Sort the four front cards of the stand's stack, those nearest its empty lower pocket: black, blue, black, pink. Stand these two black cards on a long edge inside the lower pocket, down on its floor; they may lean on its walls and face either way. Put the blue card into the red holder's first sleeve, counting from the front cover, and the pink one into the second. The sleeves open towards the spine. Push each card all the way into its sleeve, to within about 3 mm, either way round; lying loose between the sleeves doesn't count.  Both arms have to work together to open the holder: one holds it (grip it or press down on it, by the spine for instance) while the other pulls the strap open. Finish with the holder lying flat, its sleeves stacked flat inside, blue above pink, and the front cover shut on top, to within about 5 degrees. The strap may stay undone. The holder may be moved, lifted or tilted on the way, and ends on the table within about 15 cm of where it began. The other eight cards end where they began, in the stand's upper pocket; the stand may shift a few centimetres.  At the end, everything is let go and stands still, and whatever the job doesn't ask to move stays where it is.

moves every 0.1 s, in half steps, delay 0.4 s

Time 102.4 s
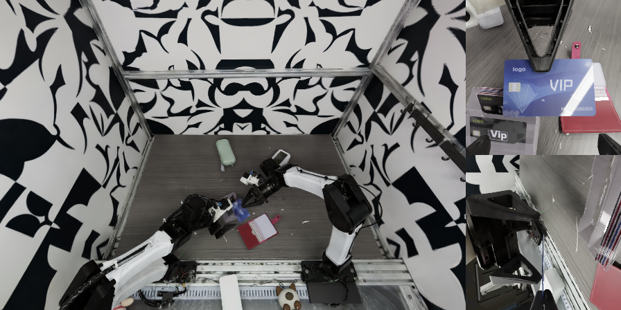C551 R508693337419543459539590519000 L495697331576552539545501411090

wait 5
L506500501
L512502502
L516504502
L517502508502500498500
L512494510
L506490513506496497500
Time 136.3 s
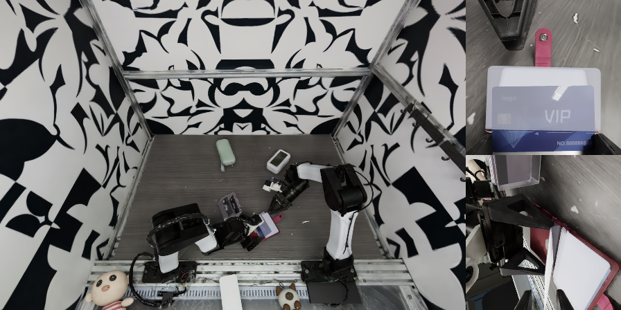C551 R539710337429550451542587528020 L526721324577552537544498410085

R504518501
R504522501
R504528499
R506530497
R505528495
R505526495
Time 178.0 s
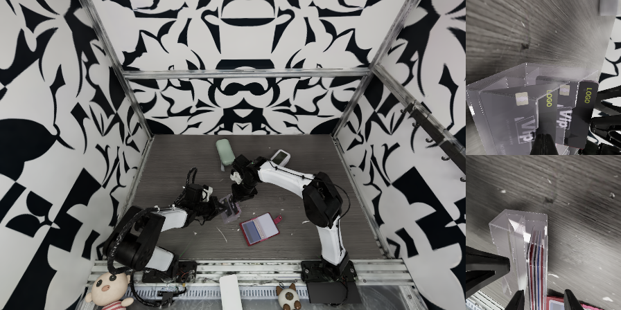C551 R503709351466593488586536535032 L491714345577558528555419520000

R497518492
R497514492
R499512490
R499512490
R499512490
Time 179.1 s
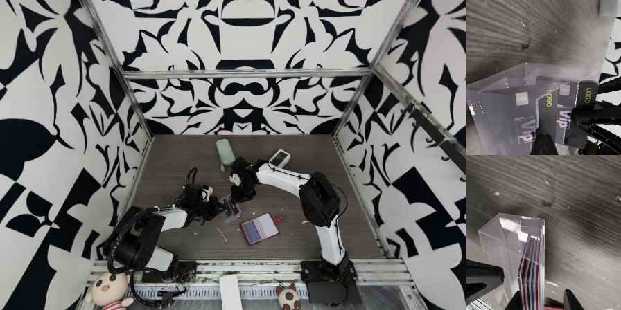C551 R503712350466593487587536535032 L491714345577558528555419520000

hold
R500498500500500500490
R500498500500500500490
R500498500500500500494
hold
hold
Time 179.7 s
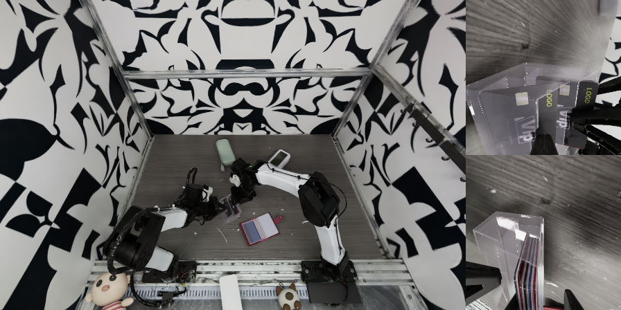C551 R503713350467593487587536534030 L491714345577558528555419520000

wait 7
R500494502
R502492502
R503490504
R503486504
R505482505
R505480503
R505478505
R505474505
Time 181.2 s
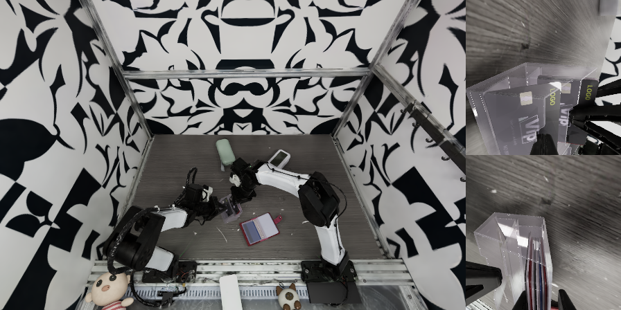C551 R503713350467593487587536534023 L491714345577558528555419520000

R505476505
R503478508
R501478508
R501478508
R501478508
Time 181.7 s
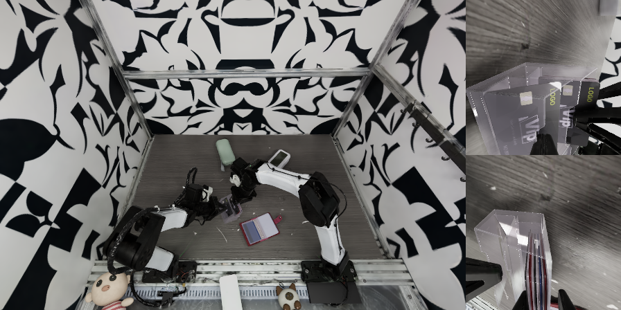C551 R503712349468594486587535534023 L491714345577558528555419520000

R501478508
R501480508505500505500
R501482508
R501486506
R500492502
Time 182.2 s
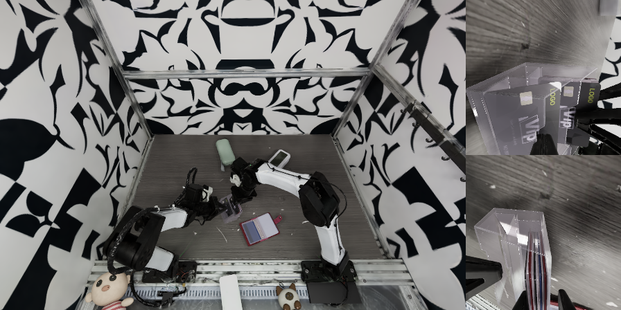C551 R503712349468594485587535534023 L491714345577558528555419520000

hold
R497504496
R497504496
R497504496
R497504496
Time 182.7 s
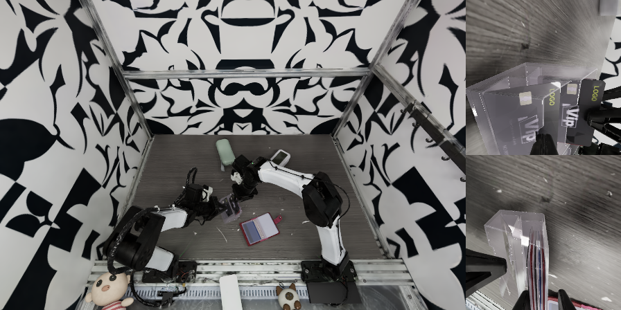C551 R504709351467593487587536534023 L491714345577558528555419520000

R497504496
hold
hold
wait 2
R502500500
hold
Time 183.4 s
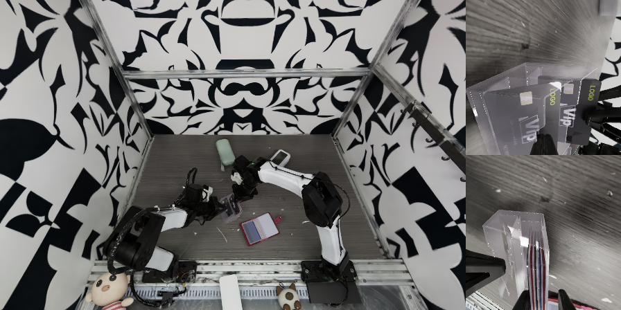C551 R504710351466593487587536534023 L491714345577558528555419520000

R504498499
R504496499
R504494499
R504492499
R506492499
R508490499
R510490501
R512490502
R512494502
R510496502
R508496501
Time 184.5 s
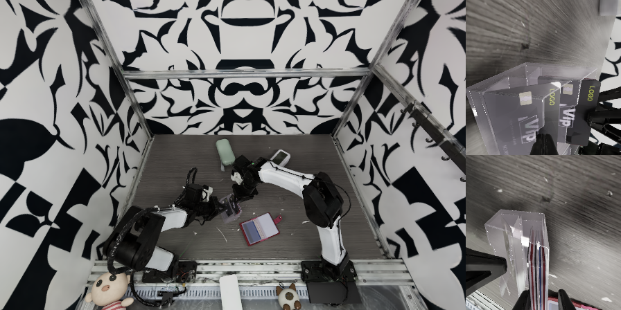C551 R504709351466593488587536534023 L491714345577558528555419520000

R508496501
R508496501
R508496501
R506496501
R504498501
R504498501
R502498502
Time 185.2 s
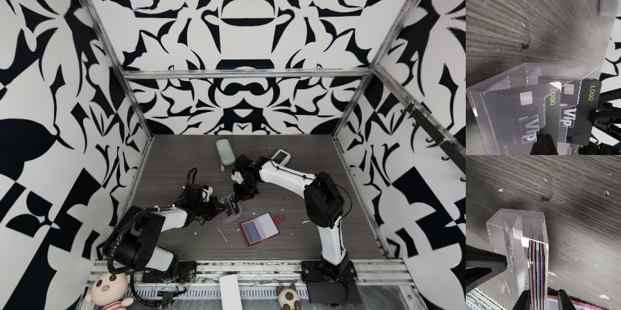C551 R505708351466593487586537535023 L491714345577558528555419520000

hold
hold
R495498505
R492498503
R492498503
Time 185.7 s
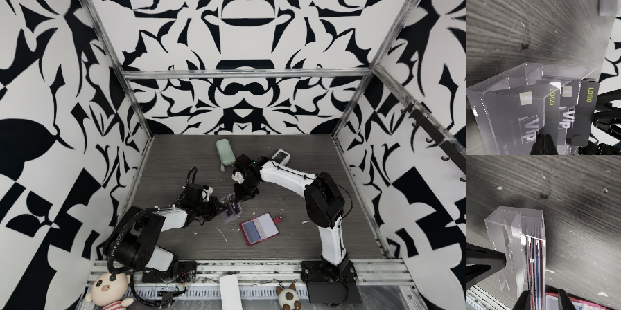C551 R506708350466593486587536534023 L491714345577558528555419520000

R492498503
R492498503
R494500501
R496502501
hold
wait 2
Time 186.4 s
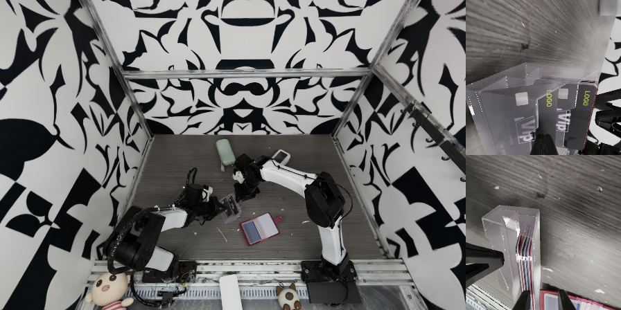C551 R506708351467593487587536534023 L491714345577558528555419520000

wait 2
R502504498
R495498497498500498510
R489492494498500498510
R487500494498500498506
R487512492
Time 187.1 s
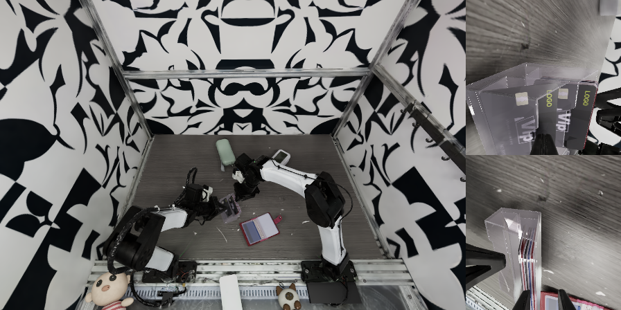C551 R505708351466593487587536534023 L491714345577558528555419520000

R492526489495500497500
R493530491495502497500
R493536493495502495500
R495542491495502495500
R496548488493502493500
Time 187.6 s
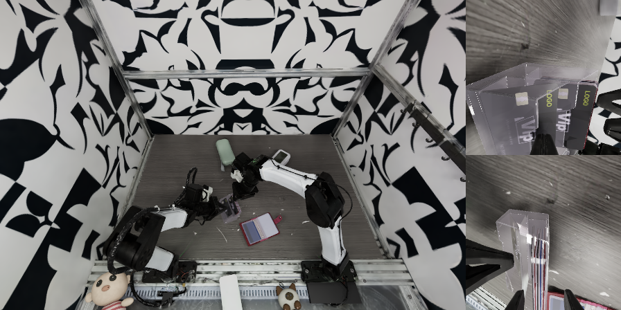C551 R504706351465593488586537536032 L491714345577558528555419520000

R498550488493502493500
R501546490493502493500
R502540490493502493500
R503536492493502493500
R503534492493502493500
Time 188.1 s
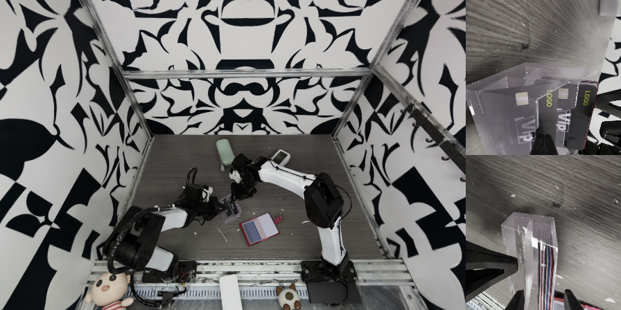C551 R502707351464593489585538536032 L491714345577558528555419520000

R505534491493502493500
R505534491493502493500
R505530491493500493500
R503520493495500495500
R501506496
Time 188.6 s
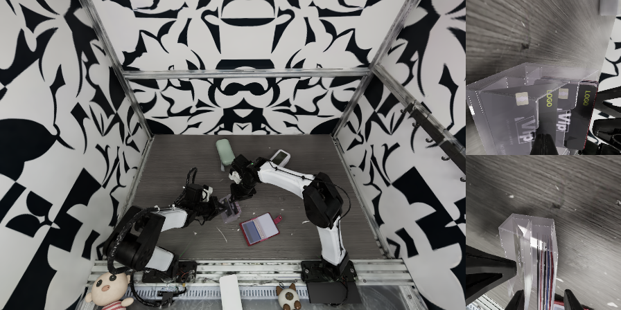C551 R501708351464593489585538536032 L491714345577558528555419520000

hold
R502496500
R502496500
R502496500
R502496500
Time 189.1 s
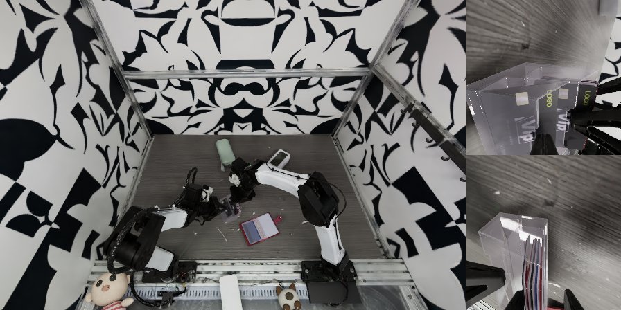C551 R502713350467593487587536534032 L491714345577558528555419520000

R500496500
R500496500
R500496500
R498496502
R498496502
R498496502
R498496502
R498496502
R498496502
R498496502
R498496502
R498496502502500502491
R498496502502500502491
R498496502502500502495
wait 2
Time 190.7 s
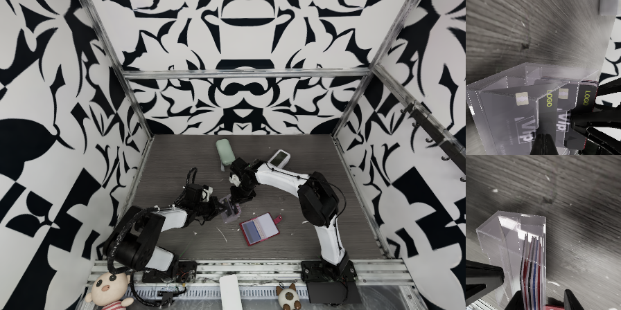C551 R502713350467593486587536534031 L491714345577558528555419520000

hold
hold
hold
R501498496
R503498493
R504498489
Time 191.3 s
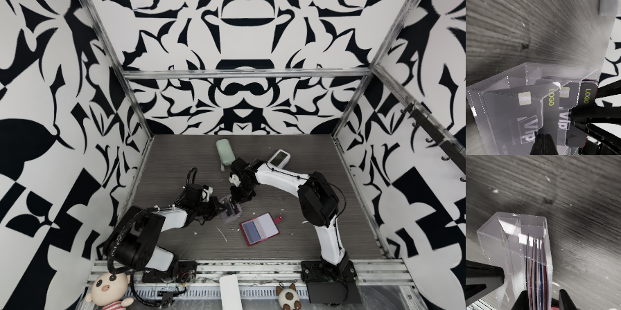C551 R502713350467593486587536534024 L491714345577558528555419520000

R506500487
R506502485
R506502485
R506504487
R504502489
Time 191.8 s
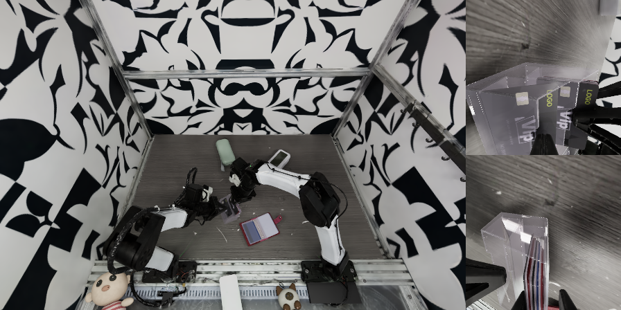C551 R502712350466593488587536535024 L491714345577558528555419520000

R503502493
R503502493
R503502493
R503502493
R503502493
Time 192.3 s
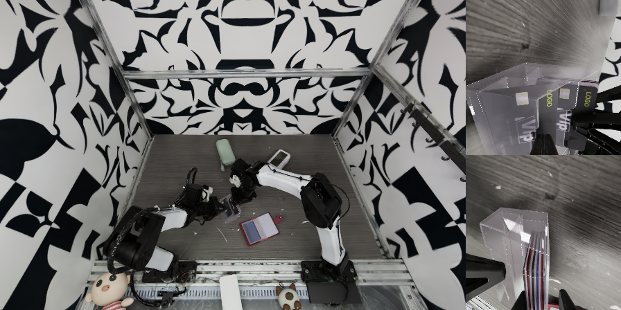C551 R502712349466593488587536535024 L491714345577558528555419520000

R503502493
R501502496
hold
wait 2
R502502500 L500504500
R504502501 L500508500
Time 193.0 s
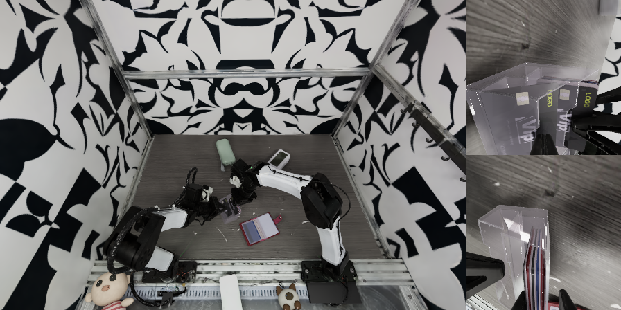C551 R503712348466593487587536535024 L491714345577558528555419520000

R504504501 L500506500
R505502503 L500504502
R503502508
R501502510
R499502510
R498502512
R498500512
R498500512
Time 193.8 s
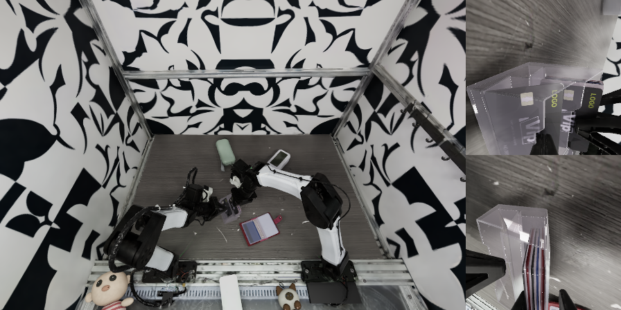C551 R503712348467593487587536535024 L491715345576559527555419521000

R499504510
R499506510
R499506510
R499506510
R503512506
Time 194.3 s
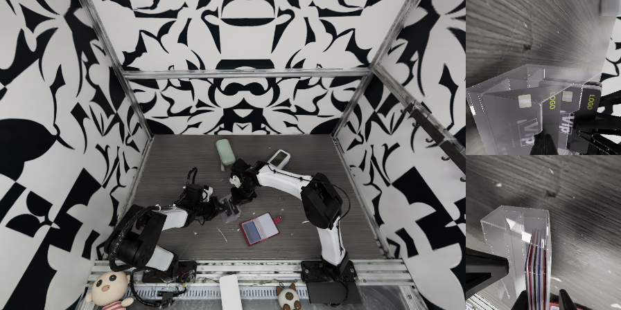C551 R503712348466593487587536535024 L491715345577558528555419520000

R504514499
R501512496
R501506496
R502504498
R500502498
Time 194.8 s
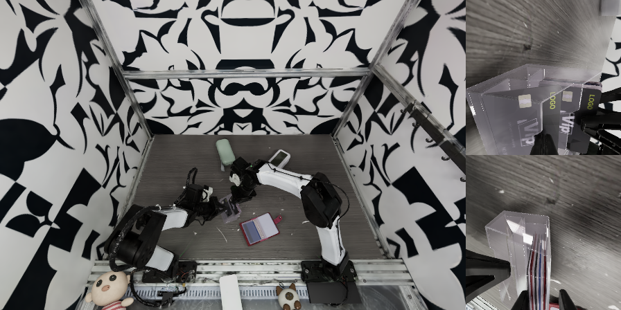C551 R502711350466593488586536535024 L491715345577558528555419520000

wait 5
R504502499
R508504501
R506504501
R507504503
R505504505
R505502507
R504502512
R502502514
R502500514
R504500514
R504498512
